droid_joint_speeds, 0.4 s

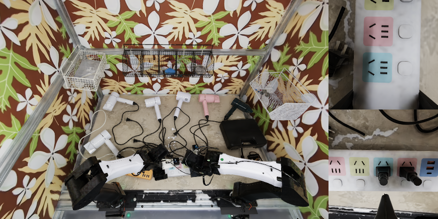R joints 65 77 49 -56 12 59, 126 -107 73, 22 1 -98, 10 -99 1, 0. L joints -53 79 35 -24 11 28, 142 61 27, 5 -41 -91, -99 -12 0, 78. Camera -108 68 887, 62 -1 -78, -1 -100 0

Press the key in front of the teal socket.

[0.03, 0.02, -0.13, 0.18, 0.06, 0.02, 1.00, 0.01, 0.00, 0.00, 0.00, 0.00, 0.01, 0.28]
